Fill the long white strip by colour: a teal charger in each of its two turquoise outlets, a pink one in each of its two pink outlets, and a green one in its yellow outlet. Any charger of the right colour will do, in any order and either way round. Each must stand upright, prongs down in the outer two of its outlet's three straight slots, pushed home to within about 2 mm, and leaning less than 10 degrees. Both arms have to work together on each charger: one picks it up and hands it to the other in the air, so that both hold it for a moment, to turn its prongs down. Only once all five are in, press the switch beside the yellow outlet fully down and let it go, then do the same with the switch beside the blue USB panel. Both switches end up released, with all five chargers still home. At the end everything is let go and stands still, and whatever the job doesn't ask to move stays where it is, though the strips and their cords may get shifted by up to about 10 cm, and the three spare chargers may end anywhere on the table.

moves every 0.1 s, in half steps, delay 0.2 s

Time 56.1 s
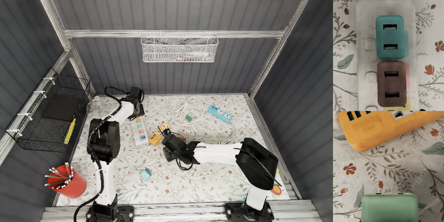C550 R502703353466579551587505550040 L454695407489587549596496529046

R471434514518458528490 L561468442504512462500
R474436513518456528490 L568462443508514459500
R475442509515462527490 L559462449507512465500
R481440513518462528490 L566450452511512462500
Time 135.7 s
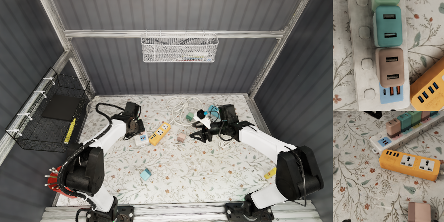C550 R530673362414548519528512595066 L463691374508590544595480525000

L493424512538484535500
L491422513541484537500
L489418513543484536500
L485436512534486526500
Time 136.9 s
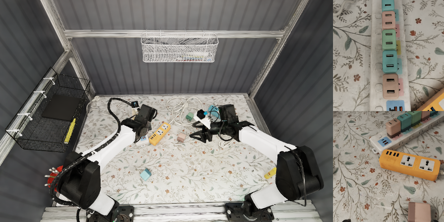C550 R530673362414548519528512595066 L464675376478571567596501530000

hold
L498506501
L500506500
L502504499
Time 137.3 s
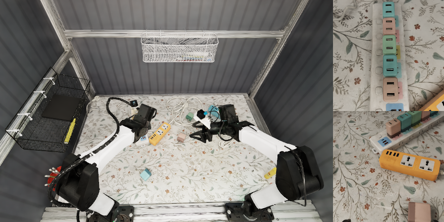C550 R530673362414548519528512595066 L464673376478569569595500530000

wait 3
L500502500498500501540
L500504500498500501540
L500502500498500501540
L502502499498500501522
L502502499498500501513
hold
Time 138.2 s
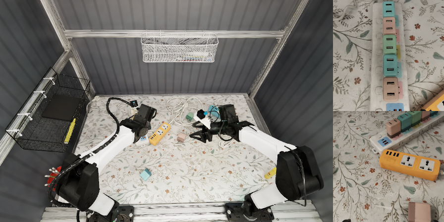C550 R530673362414548519528511595066 L464673376478569569595500530051

hold
hold
hold
hold
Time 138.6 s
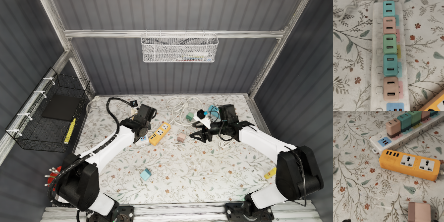C550 R530673362414548519528511595066 L464674376478569569595501530059

hold
L501496502
L501496502
hold
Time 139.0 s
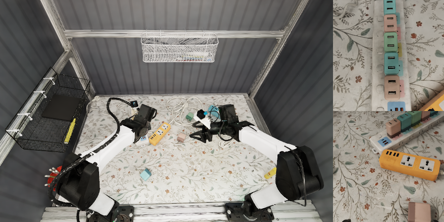C550 R530673362414548519528511595066 L464674376477570568595501530059

hold
hold
hold
hold
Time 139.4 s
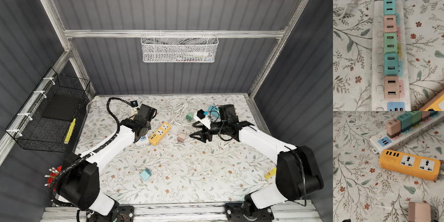C550 R530673362414548519528511595066 L464674376477570568595501530059

hold
hold
hold
hold
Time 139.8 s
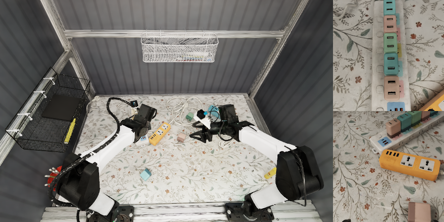C550 R530673362414548519528511595066 L464674376477570568595501530059

hold
hold
hold
hold
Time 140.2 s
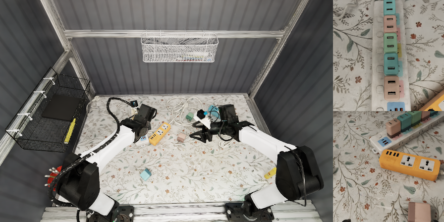C550 R530673362414548519528511595066 L464674376477570568595501530059

done
